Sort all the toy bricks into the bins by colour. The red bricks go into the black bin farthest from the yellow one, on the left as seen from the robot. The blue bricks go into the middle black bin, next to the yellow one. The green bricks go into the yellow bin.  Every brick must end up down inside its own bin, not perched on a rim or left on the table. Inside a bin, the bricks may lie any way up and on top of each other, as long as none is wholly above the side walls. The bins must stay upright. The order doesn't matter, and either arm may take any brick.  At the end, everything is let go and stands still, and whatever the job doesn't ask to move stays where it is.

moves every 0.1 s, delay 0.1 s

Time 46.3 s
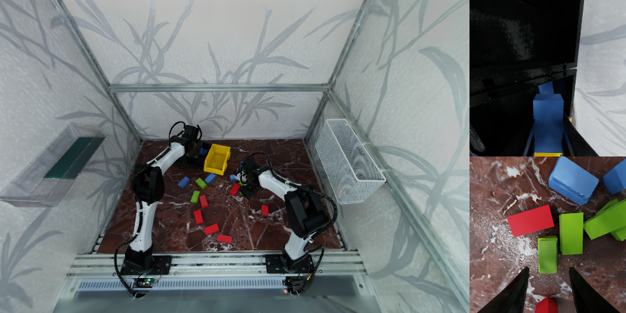C550 R523711360483597518569499572054 L453700427504582557526444579031

R504521494494500496500 L499540496493500502490
R504516495496500497500 L500528497495500501490
R504511496497500498460 L500512499498500500514
R503510496498500498460 L500503500500500500513
R503508497498500498474 L501499501501501500511
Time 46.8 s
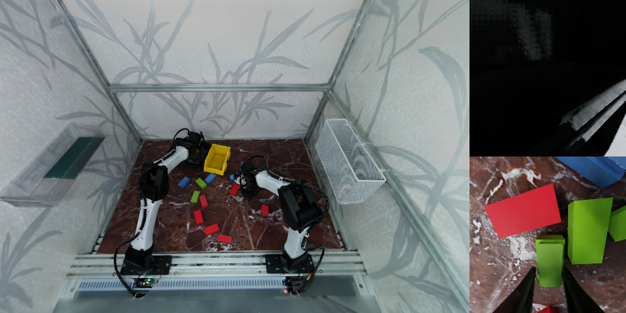C550 R524718359486598511569502572033 L452714425502587550527452583037

R503508496498500498479 L501498502
R505490495499500498479 L501475504505500498500
R506472493500500497479 L502452507510500497500
R503449499503498496490 L501432506513501497500
R499429506508496495490 L501412505516501496500
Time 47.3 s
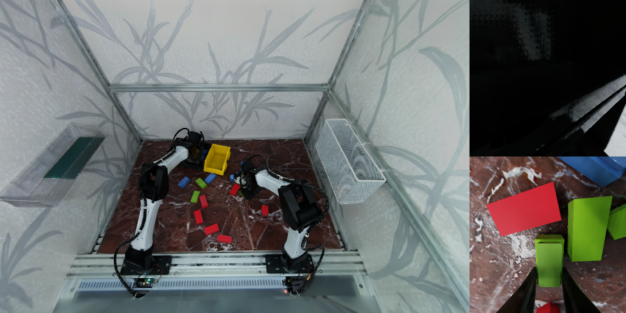C550 R524717358487599509569502572031 L452713426502586550527451583043

R489433526514494493490 L504408495513503498511
R483448539517492489490 L506414485509506501511
R472462559525492488490 L509444458501512507506
R464471576533493488490 L510472433494517513500
R460478583537496488490 L515496412488524518500
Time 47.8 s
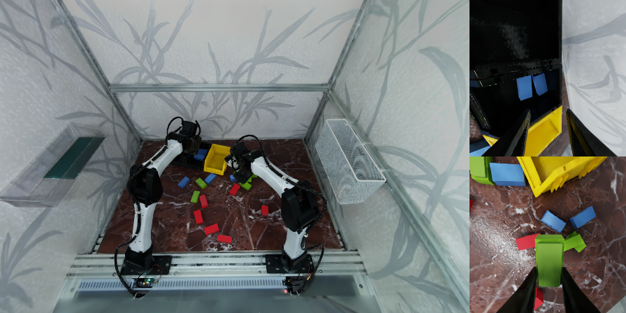C550 R514692375490595531562481576031 L454689422506581559531442576053

R457477588541499490490 L516504406487528520500
R457482586540502491490 L514507408488530520500
R458486583538504492490 L511509410489531520500
R462492575532506494490 L511508412492532519500
R477490552523506496490 L504502440496523513500
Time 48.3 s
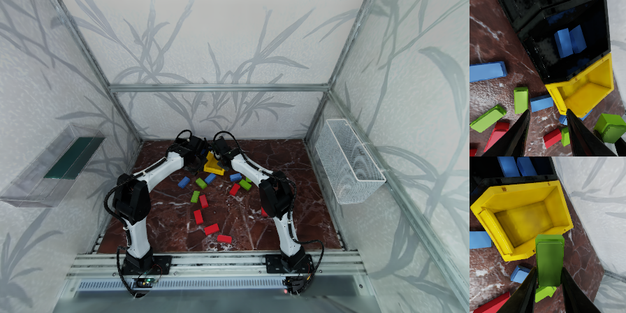C550 R496691404498576565553446565031 L463694386506591540567467567053

R491487530516505498490 L498496467499514508500
R501483513510504500490 L494492491502506504500
R501482509509503501490 L490494496502502503500
R501484508507503501490 L490494496502501503500
R501485507507503501490 L490494496502501503500
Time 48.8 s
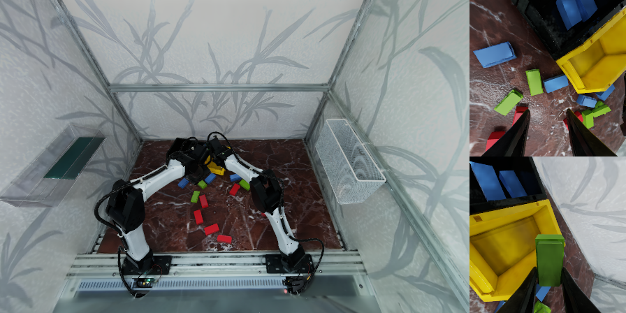C550 R491692413502568574552437557031 L466695374506593536579474555053

R501487505505502501490 L491493497
R500489503504501501490 L494494499
R499492501 L496497499
R499493500 L498501499
R499495499 L499503498
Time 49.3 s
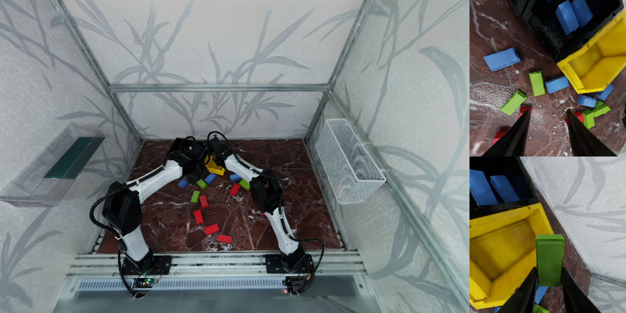C550 R492690415503564577554434553031 L464693374504592538580474554053

R499496499 L500502499
R499496499
R500496499
R500496499
R500496499
R500497499
R500498499
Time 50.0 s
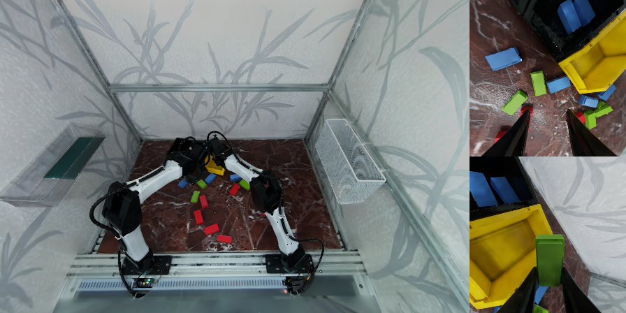C550 R491689415503564577554434552031 L463693374504593538580475554053

hold
hold
R500502499
R500502500
R500502500
R500502500
R500502500
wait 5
R500503500 L505499489501504500500
R500504500 L510497478502509500500
R497508504499501498490 L516506456501516501500
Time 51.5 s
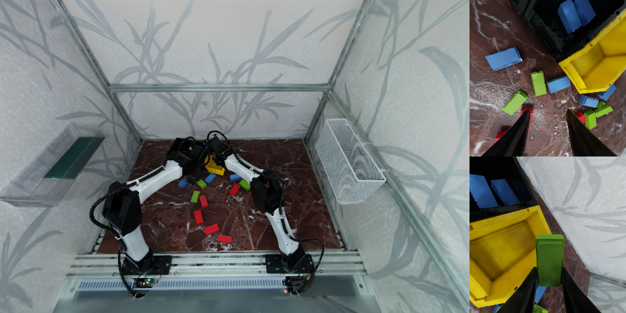C550 R491688415503563577554434552031 L463694373503593537581475554053

R495511508499502497490 L524510440500523503500
R487514516500502497490 L520524444496521505500
R482526520500502496490 L513537456492516508500
R486531518499502496490 L505531478494509506500
R492528514499502497490 L501520490496505504500
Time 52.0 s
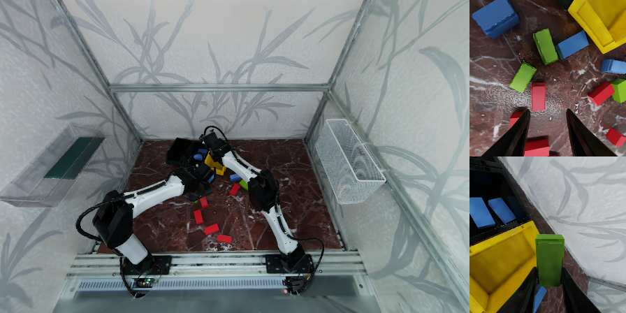C550 R486684420501560580556433549031 L468702352504595530592485537053

R499522508498502497490 L502510497498503501500
R502515505499502498490 L503506498
R503516504499502497490 L503506498
R504520503498502497490 L503506498
R504521503498502497490 L502506498
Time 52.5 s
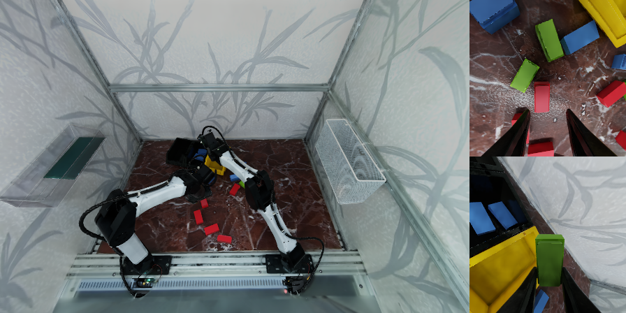C550 R484685422501559581556433549031 L468704351503596528593487536053

R504521503498502497490 L502505497
R503520502498502497490 L501504497
R502516502499502498490 L501501498
R501508501
hold
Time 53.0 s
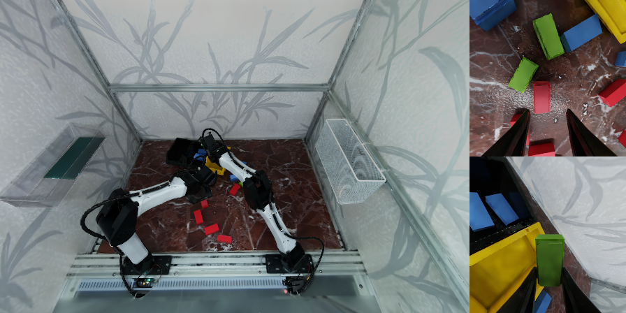C550 R485691423504561579554432550031 L468706351503596527593487534053

R500497500
R500497500
R500497500
hold
hold
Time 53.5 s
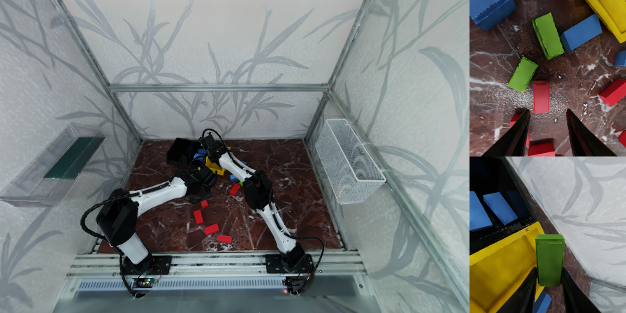C550 R485691423504560580555432549031 L468706351503596527593487534053

hold
R500497500
R500496500
R500496500
R500496500
R500496500
R500496500
R499496499
R500496500
R500496500
R499506501499500499490 L499509499498500502500
R497516501498500498490 L498518498496500504500
R497533501496500496490 L496532495492500507500
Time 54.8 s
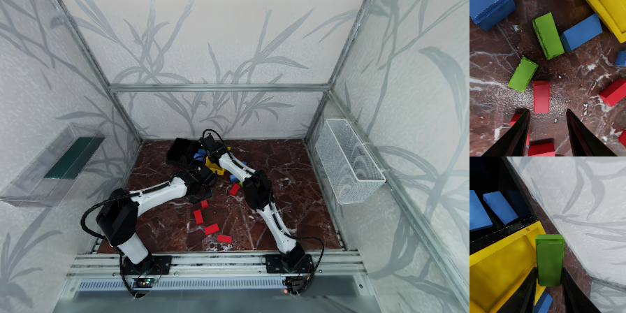C550 R485692423504561579555432549031 L468706351503596527593487534053

R497549501494500495490 L493541493490500509500
R498554501493500494490 L494535493491500508500
R499554500493500494490 L495526494493500506500
R499539500495500496490 L496518496495500504500
R498525501497500497490 L496516496496500503500
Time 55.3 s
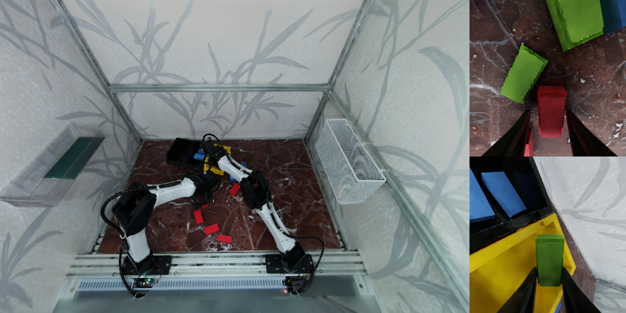C550 R485702423507564576552433552031 L466719348493599515594501535053

R498519501497500498514 L497513497497500503460
R498520501497500498513 L497513497497500502460
R498521500497500497511 L495512496496500503475
R499523499496500497500 L494512495496500503480
R499500499499500499500 L495508496497500502480
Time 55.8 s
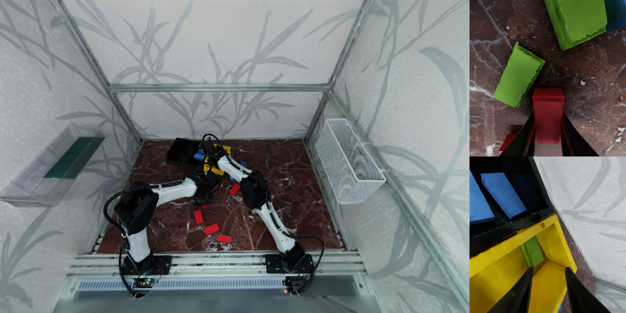C550 R484702423506564577553433552043 L467720349494599515594501535031

R499476500502500501500 L496504497498499501480
R500455498503499504500 L495489497
R501436496505499507500 L495475497499499500490
R514438488501500508500 L488457508503493496490
R525449481497502509500 L483441522508488491490
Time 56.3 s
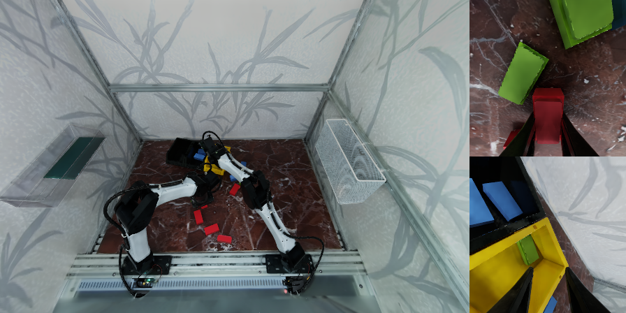C550 R485694423505562578554433550043 L466719348492599513594503535031

R535470470492502510500 L473432542513480486490
R542491465487503511500 L463433557515474485490
R550507456482505512500 L459439568518472483490
R552510449480506515500 L460443574521473482490
R556511441477509518500 L461456578521475483490
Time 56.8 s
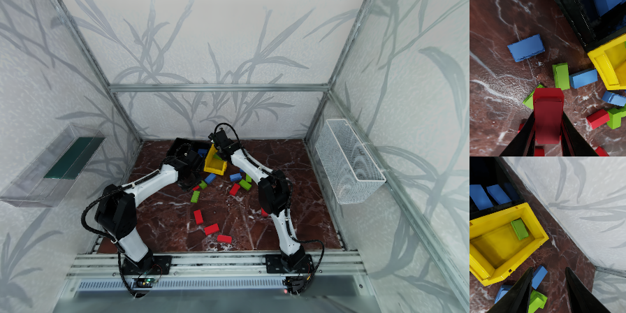C550 R498680413501567574564443551043 L456699364501596526582485555031

R559510437476512520500 L463465584522476484490
R560511437476516521500 L463468588523478485490
R560515435475518521500 L463472589523480486490
R559514435477520521500 L464474589523483487490
R559511434479521521500 L465472591525485487490
